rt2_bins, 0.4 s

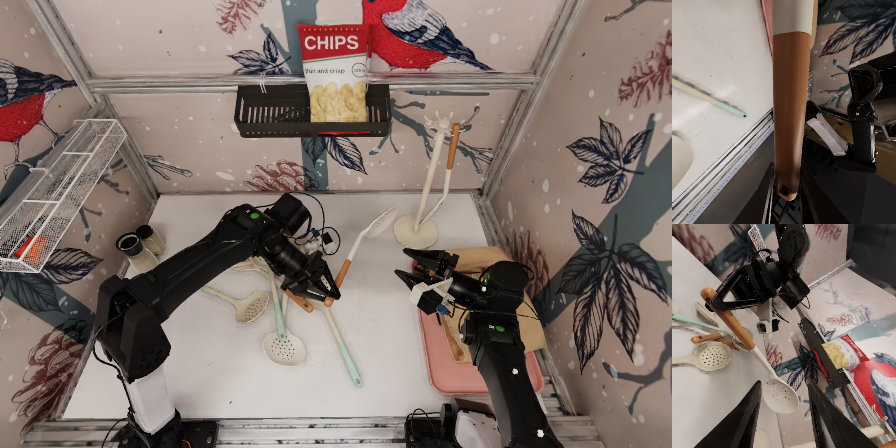R 266 -194 288, 52 86 0, 43 -26 86, 48. L 226 -44 230, -37 -72 -59, -12 -59 80, 21. Camera -113 -56 874, 64 0 -77, -1 -100 0

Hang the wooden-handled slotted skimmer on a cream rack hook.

0 114 134 120 121 113 139 126 119 115 136 127 148 129 255
